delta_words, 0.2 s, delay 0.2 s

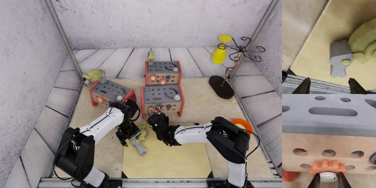R 79 759 491, -5 40 92, 100 -2 6, 26. L -63 759 324, 19 97 -16, 81 -6 58, 56. Camera 848, -2 76 65, 100 2 0

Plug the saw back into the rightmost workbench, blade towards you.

R left 5 down 2 near 2 tipnear 1 ccw 1 open 18
